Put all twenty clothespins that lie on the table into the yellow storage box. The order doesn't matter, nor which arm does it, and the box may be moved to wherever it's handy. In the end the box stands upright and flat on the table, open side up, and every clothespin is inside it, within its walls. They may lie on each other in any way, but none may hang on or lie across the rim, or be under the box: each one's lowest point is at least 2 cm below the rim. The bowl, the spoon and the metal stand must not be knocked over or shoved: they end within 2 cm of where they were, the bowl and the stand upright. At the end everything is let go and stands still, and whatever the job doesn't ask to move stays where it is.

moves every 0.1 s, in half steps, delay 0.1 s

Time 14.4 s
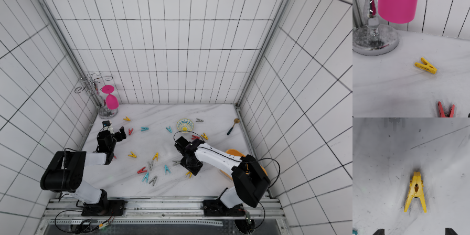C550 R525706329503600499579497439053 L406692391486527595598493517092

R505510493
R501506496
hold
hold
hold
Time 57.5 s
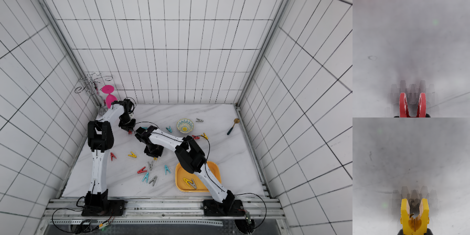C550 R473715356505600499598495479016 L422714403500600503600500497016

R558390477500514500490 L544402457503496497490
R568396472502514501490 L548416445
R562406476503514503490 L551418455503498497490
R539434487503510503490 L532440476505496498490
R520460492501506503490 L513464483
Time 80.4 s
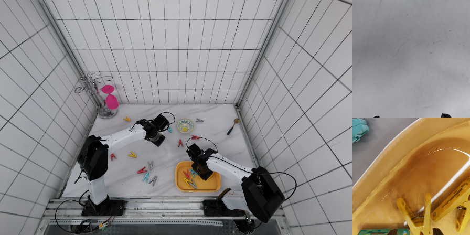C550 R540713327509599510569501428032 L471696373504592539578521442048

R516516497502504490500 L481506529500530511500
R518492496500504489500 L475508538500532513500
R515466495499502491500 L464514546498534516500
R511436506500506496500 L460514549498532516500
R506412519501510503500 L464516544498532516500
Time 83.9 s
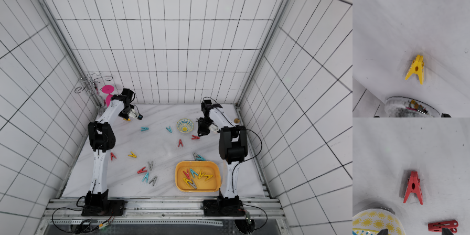C550 R541703386479598505491503400047 L413701426480592534462524411048

R491528501496502505500 L491542514
R490532498496500505500 L491548514
R493528495494500504500 L490548509
R495524496494500504500 L493546506494502500500
R493518495494500504500 L494540504
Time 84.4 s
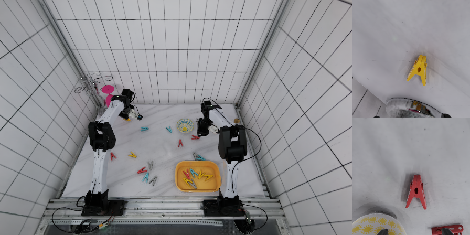C550 R541705387478597506490504401047 L412702427479591535461525411048

R493516495496500505500 L496538505
R494516493496500505500 L496532505
R494516493494500504500 L496528505
R496512494494500504500 L496524505
R497508497 L500514506
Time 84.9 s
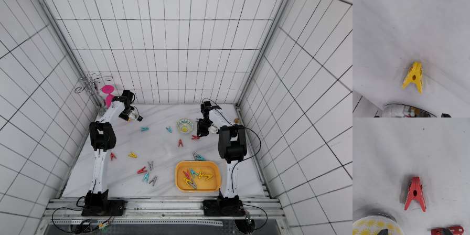C550 R540707386477597504490502401047 L411706427479592532461522411048

L502504507
L504498506
L503496503
hold
hold
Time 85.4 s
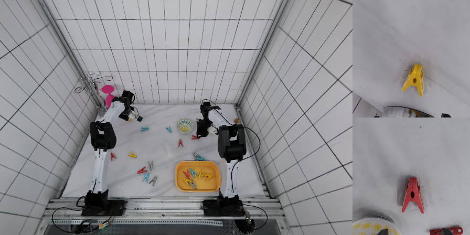C550 R539707386476597504490501400047 L411707428479592533461523411048

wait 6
R497510503502500501500 L496512505
R494522504503500503500 L490524511500498500500
R492530504502500507500 L484532515
R491538501501500509500 L480536518500496500500
R491536501499500508500 L479530516
R491534501500500506500 L483522517
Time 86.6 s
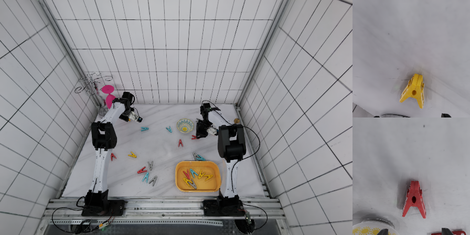C550 R538711386473596505490502400047 L409712430479592532462522410048

R491530501 L489516513
R492528499 L491514514
R494526500 L492516510
R494526498 L492516510
R495526496 L490516509
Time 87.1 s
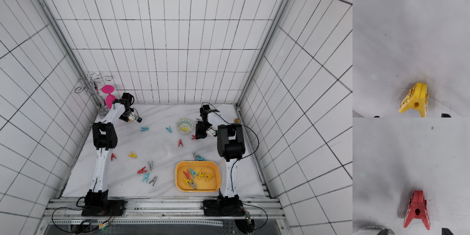C550 R538714388472596506490503401047 L408715431479592532462523410048

R494526493 L490516509
R493526495 L490516509
R491526495 L490516509
R492522493 L493512508
R493518491 L495508507
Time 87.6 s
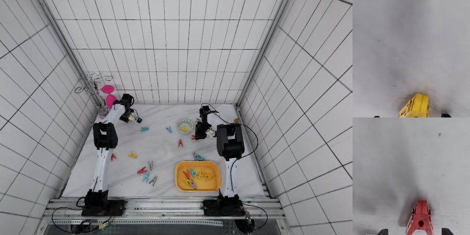C550 R538717388472596506489503401047 L407717432479592532462523410048

R493514491 L494506504
R493514491 L495506502
R493514491 L495506502
R495512492 L495506502
R497506497 L496506500
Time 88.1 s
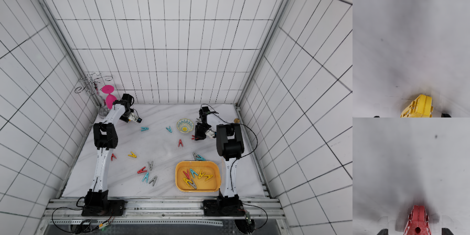C550 R537718387472596505490502401047 L407717433479592533462523410048

L496506499
L497506497
L499506497
L500506496
L500506496
L501506496
L500506496
L501506496
L501506496
R500500500500500500460 L501506496498498499460
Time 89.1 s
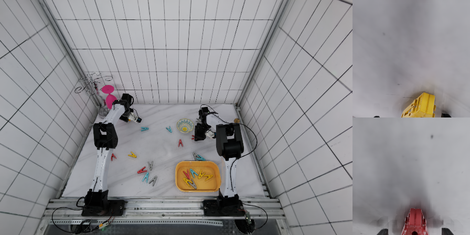C550 R537719387472596505490502401047 L406717434479592533462524411048

R500500500500500500460 L500506496498498499460
R500500500500500500474 L501502498500498500470
R500500500500500500485 L501500498500498500484
R500500500500500500485 L501500498498498499484
R500500500500500500485 L501500496498498499484
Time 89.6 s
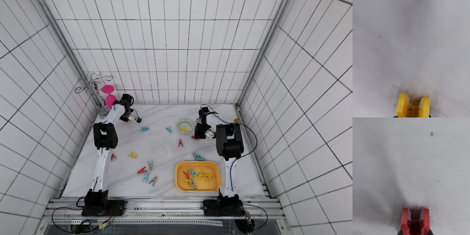C550 R536719387471596505490502401016 L406718433479592533462524411017

R505484498 L505482498
R511468498 L508466496
R520438492 L527438491506500500490
R525408490 L543412486513502500490
R524390469507498498490 L555386473515502501490
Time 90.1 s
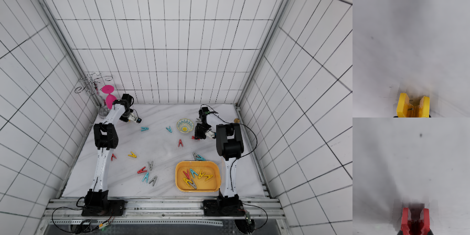C550 R537716386471596502489499401016 L407718431478593530464520409017

R521378448510496497490 L568362472517502500490
R515394437508494496490 L561358478520500499490
R514422435503494497490 L545372476517498500490
R510458455500494496490 L521406484513496500490
R509480469498496495490 L506434489510496502490
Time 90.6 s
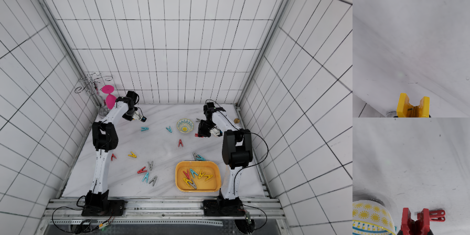C550 R540700379471596506490503401016 L419705425481593533461524411017

R507486486 L498448499509496503490
R508486490 L497448503511498504490
R507486492503496497490 L498444506512498502490
R507484492503496497490 L497444508514498503490
R507484494 L497446508513500500490
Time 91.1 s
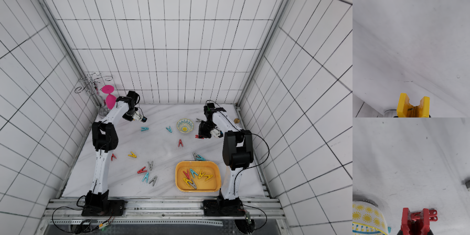C550 R540700376472596504491501400017 L419704423480593531463522410017

R506486496 L499452508513500500490
R503492497 L500470506508500501490
L500494504
L501510503
L501514503
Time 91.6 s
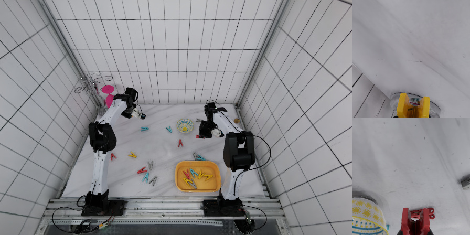C550 R541698376473596505492503400017 L418696424479591537463528411017

L501514503
L500514500
L500514500
L501514498
L501512498
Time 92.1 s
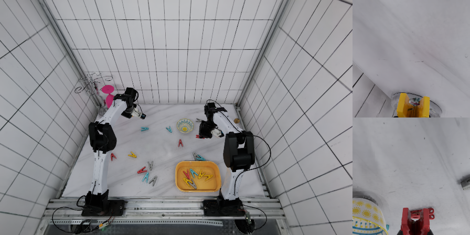C550 R541698376473596505492502400016 L418696425479590537463528411017

L501512498
L501510498
L501510498
L500510500
L500510500
L500508500
hold
L500496500
L500494500
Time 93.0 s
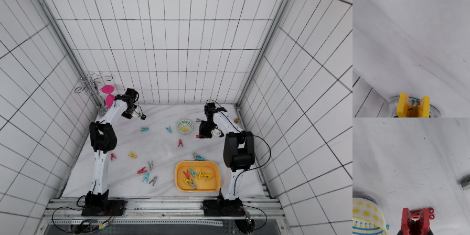C550 R541698376473596505492502400016 L418698424479591536463527411017

L500494500
R502492484501500498490 L514480486501498498490
R502484465 L525464473501496496490
R504482448501496496490 L539458459501488492490
R504476442505494493490 L547446449502482488490
R504484431503490491490 L555442439506474485490
R506492421503488491490 L558448430508468484490
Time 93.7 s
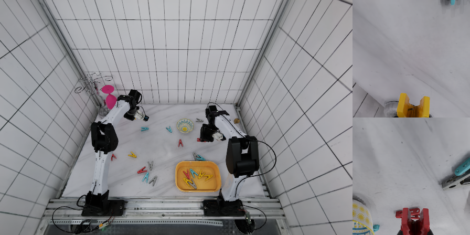C550 R542697367474596504493502400016 L424698419480592533467525409017

R507496417502486488490 L560458424507464481490
R508494445503490491490 L541464447507470486490
R506494449505488491490 L541468451508470484490
R508498439503488491490 L544470446508466484490
R508502420502486488490 L553472432507464481490
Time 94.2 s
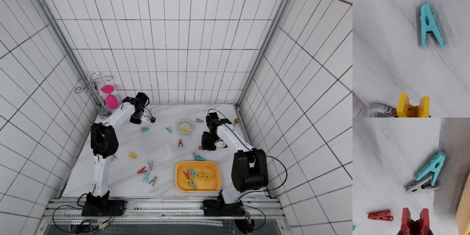C550 R543696353478598503498503400016 L435696408481594530484527405017

R506496443503490491490 L544466450510470485490
R506496443503490491490 L549464448510470485490
R509502435500490489490 L548468445508466484490
R509504418499488487490 L555472433507462481490
R510500440500490489490 L541472447506470485490
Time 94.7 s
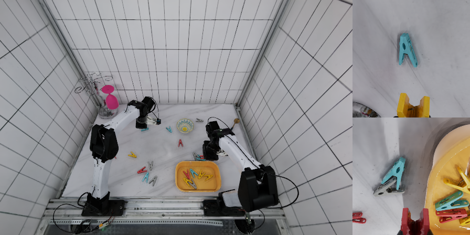C550 R544696339482598503505504400016 L445695398483594528502529404017

R511506447499492491490 L538470448506472485490
R511518448497492490490 L537470452506470485490
R510538438498490489490 L544474438504466482490
R509548435498488489490 L554474428503462482490
R510554438500490487490 L563474421503462482490
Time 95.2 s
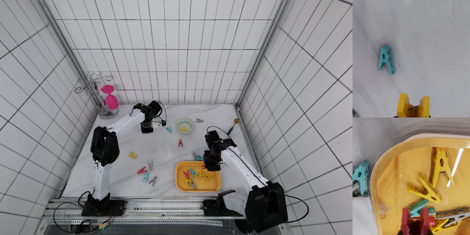C550 R545700326487599501512503401016 L454695388484595527519530406017

R507538464503494491490 L545472442502470484490
R506534477505496491490 L533476446501470485490
R504534482505496491490 L530476447501468485490
R504544482503496492490 L535476440501466485490
R504544489503498492490 L543474435501468485490
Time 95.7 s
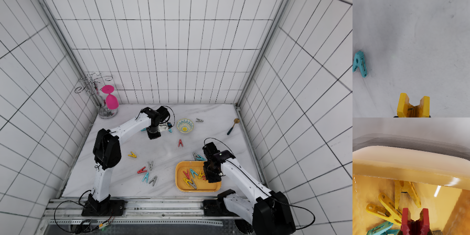C550 R547709316492600499519501402016 L465695378486596524536528411017

R503528503506502496517 L552474428502466484490
R500512511507502498517 L556474425500462483490
R499502515507502498515 L548476428499462485490
R500500511 L533474446500468487490
R502500507 L518474464500476489490
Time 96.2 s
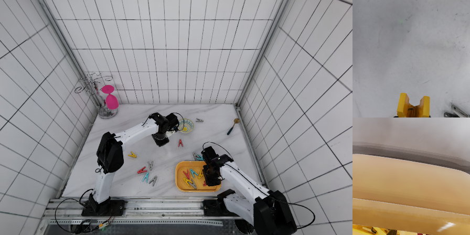C550 R547713315493600500519502402032 L476695366488597522552525418017

R504476512 L521474465502474488490
R504452518 L533472457500472487490
R502432539502502501500 L536472454500472487490
R505426555502504501500 L541472451500476487490
R509432557 L534478455500476489490
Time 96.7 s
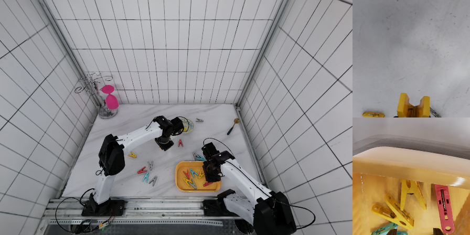C550 R546707320492600504517505402033 L483694359490597520563522426017

R508448554497500501515 L534482453499472491490
R506456553499500502515 L540484449497470490490
R504472563500502504508 L550486440497466490490
R502482575500504506500 L555494433495462490490
R500488585502504507500 L554500428493460491490
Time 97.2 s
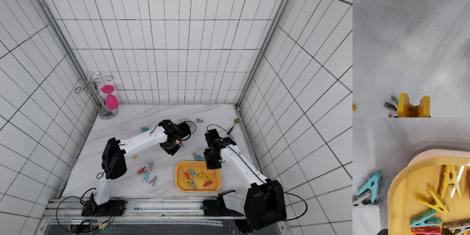C550 R548698332493600504512505401047 L492692350493598519574518436017

R498490570504502508500 L537500446493466495490
R496490575507502509500 L537496446493466495490
R495490581508502512500 L541494442493464495490
R496492597508504512500 L548494433494462493490
R494492579507502509500 L536496443493468495490
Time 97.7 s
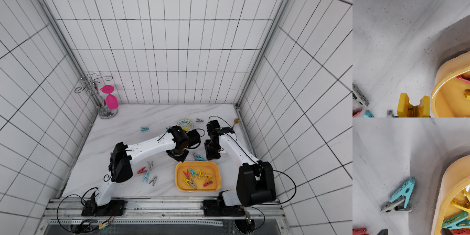C550 R550698348491599505506506400047 L504692338496599516587512452017

R494492574507502509500 L531500445492470497490
R495492571507502509500 L529500451492468497490
R498494580507504511500 L527518457492466497490
R499496583507504511500 L521536461492466499490
R498496591507506511500 L511562470492466499490
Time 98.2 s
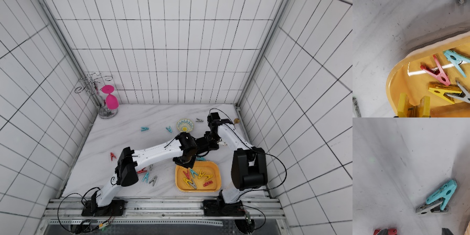C550 R550698360488599508502508400047 L512693330497599513593507465017

R498496597507506511500 L505584481492464497490
R499496602508506512500 L502594490493462495490
R497498576507506509500 L508564496496470492490
R497498567505506508500 L516542502499476487490
R497498567505506510500 L516534502500480487490
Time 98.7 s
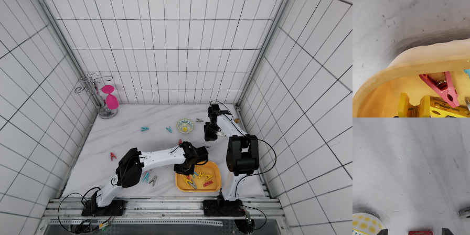C550 R550699376486598512498512401047 L511708326494600508598508482017

R498498587504508512500 L508526501498486493516
R502502592502510511500 L504510501500490496516
R502502586502510511500 L505498504500494496514
R499502559500508511500
R498502533497506508500 L496498500
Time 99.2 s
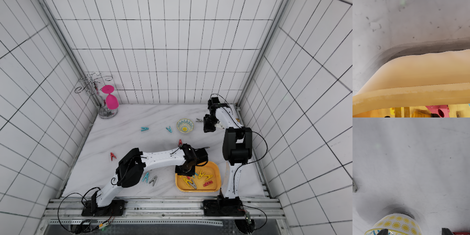C550 R551699392483597517492516402047 L513713326498600508599503487031

R499502538497506509500 L494472500
R500504553498506510500 L494448500
R500508564500506511500 L489420500499504502500
R502510558498506510500 L487400500500508500500
R500508547497506509500 L478404496499510502500
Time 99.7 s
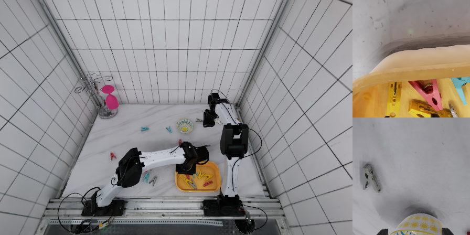C550 R551699404481596520488518402047 L515705326499600508599502488031

R500506551497506509500 L452426491497516503511
R501508556498508510500 L432444488497520503511
R503512556498508510500 L418458485497522501506
R503516550496506511500 L420470485498524499500
R499520538494506511500 L431478490500526494500
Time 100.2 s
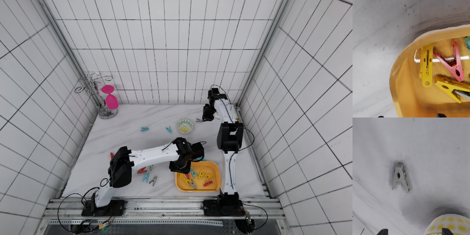C550 R551698415479595523484520403047 L504699324495600505598506480042

R498524529492504510500 L440484490499526491500
R493532512491504507500 L435488491499528491500
R493536506493502508500 L429490491500530489500
R492534497491502507500 L443490492502528490500
R493534502493502506500 L443490492502528490500
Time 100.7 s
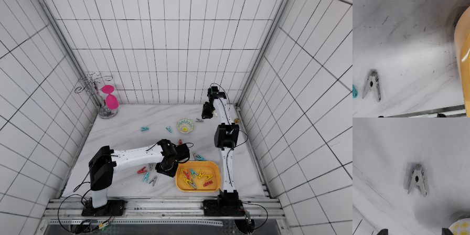C550 R551701421478595523481519404047 L488699321495600503594505468042

R491532507496502505500 L445494492502530490500
R493530508498500506500 L448496491501526492500
R494532511 L455494494501524492500
R492534510 L465494496502522490500
R493532508 L468502495501520492500
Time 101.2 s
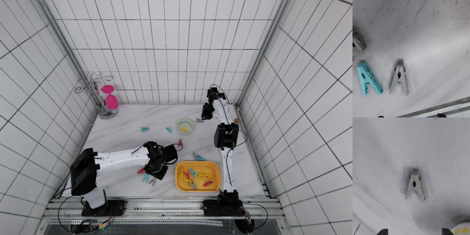C550 R551703421477595523480518404047 L476700319498600502590503456042

R493528508 L472506496500518494500
R493522508 L485508499502514494500
R493520508 L494510500502512494500
R493518508 L499510502502510494500
R493518508 L501508503503508492500
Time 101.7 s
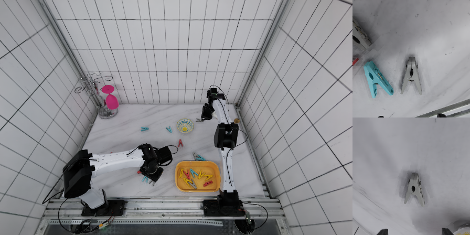C550 R551705421477595522480517404047 L471704318499600502586502449042

R493514506 L501508503503506492500
R496504505 L501508503502504494500
R499496504 L504508501502504494500
R499496502 L504508501502504494500
L502506501
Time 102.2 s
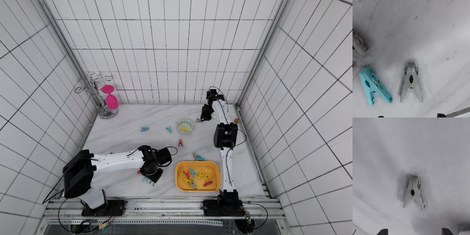C550 R550707422475594521480516403047 L471707318500600502586501448042

hold
hold
hold
hold
L498496499
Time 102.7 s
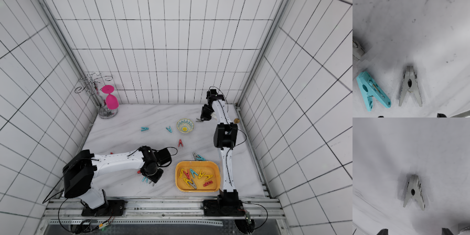C550 R550707422475594522480517404047 L471708318501600502585500448042

L498496499
L500496500
L500496500
L500496500
hold
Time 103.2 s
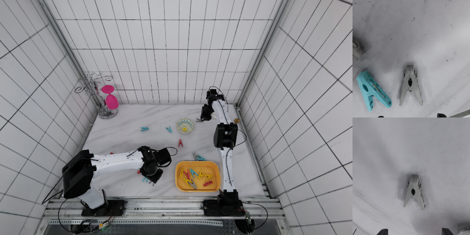C550 R550707422475594522480517404047 L471707318501600502585500447042

hold
hold
hold
R497512503 L500514500
R495524509 L500528500
R492534510 L500536500
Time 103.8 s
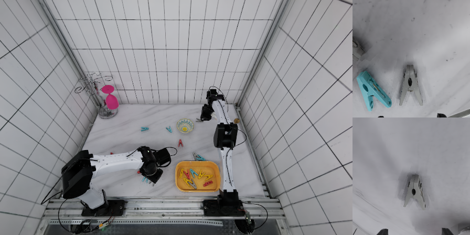C550 R550707422475594522480517404047 L471708318502600503585500447042

R489544507 L503538503
R488550504 L505536504
R487552501 L505536504
R487550501494500500500 L503534503
R487548500494500498500 L504530501
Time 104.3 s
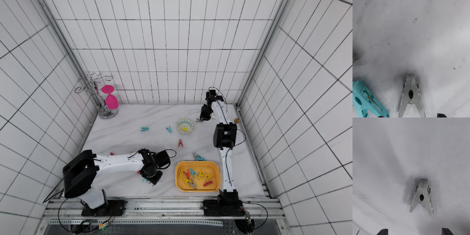C550 R549710425475594524479519404047 L470713318503600503585499447042

R490542498 L504528501
R489536500 L502528501
R492538499 L502530501
R492544497494500498500 L500530500
R493542495492498497500 L500524500
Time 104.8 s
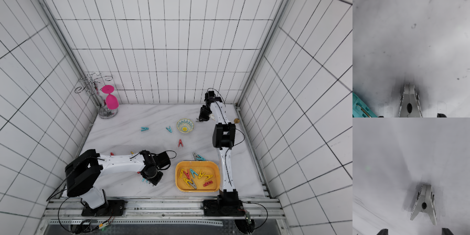C550 R548713426475593525479520404047 L471716318503600503585499447042

R495540492492498497500 L500518500
R495532492492498497500 L500514500
R495520492 L498514499
R495518492 L498512499
R495520492 L498506499
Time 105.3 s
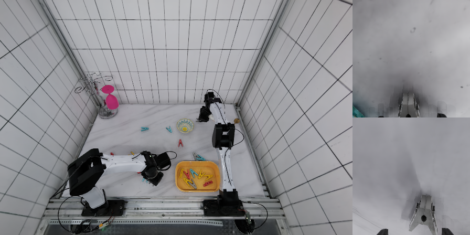C550 R548716426475594524479519404047 L471718318503600503585499447042

R495518492
R498514493
R501506496
hold
R502496501
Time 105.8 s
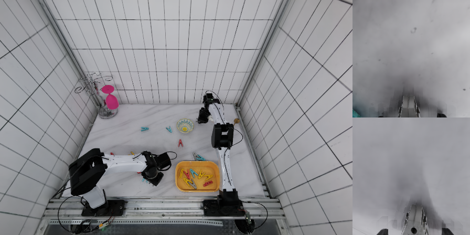C550 R547719425475595521479516403047 L471719318502600503585500447042

R502496501
R502496501
R502496501
R502496501
R502496501
R502496501
R500496500
R500496500
R500496500
R501496503
R501494503
R500492504
R499494502
R499494502
R499494502502500501460 L500500500500500500460
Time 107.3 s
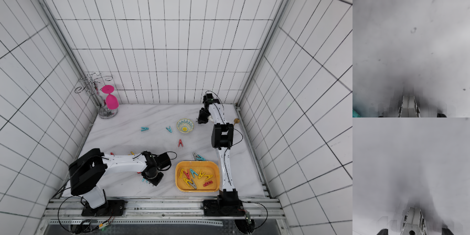C550 R547719425476595521479516403047 L471719318502600503585500447042

R501494503502500501460 L500500500500500500460
R499494502502500501474 L500500500500500500480
R501496498500500500484 L500500500500500500484
R498496499500500500484 L500500500500500500484
R500494500500500500484 L500500500500500500484
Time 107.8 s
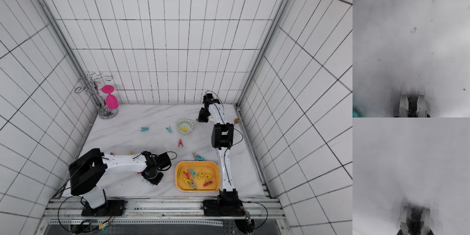C550 R547719425475595521480516403017 L471719318502600503585500447016

R500478496 L500482500
R500462494 L500464500
R502432484 L513432500502496501490
R503404475 L531404503505492498490
R502392454 L559392503508484495490
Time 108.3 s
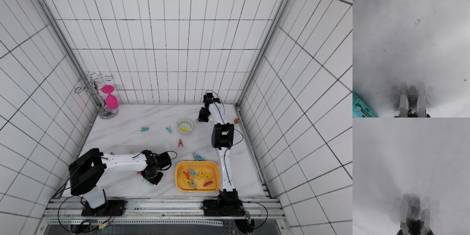C550 R547716424475595520480515403017 L471715318500600501585501447016

R500396436503498497490 L570396496508480496490
R502424432 L561418491506480500490
R501448451 L546444491504480506490
R499482480 L515476493501482509490
R498506495 L500488494501488509490
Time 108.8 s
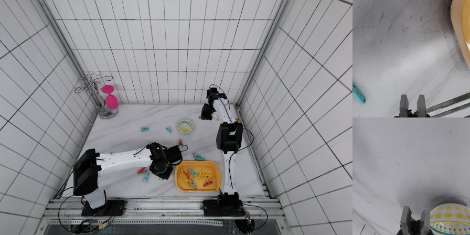C550 R548696412476595522480517404017 L485698319504600506589499454016

R497512503 L494494498500492504490
R497512503 L498494499501494503490
R497512503 L504492501
R497512503 L506494502
R497510503 L506494502
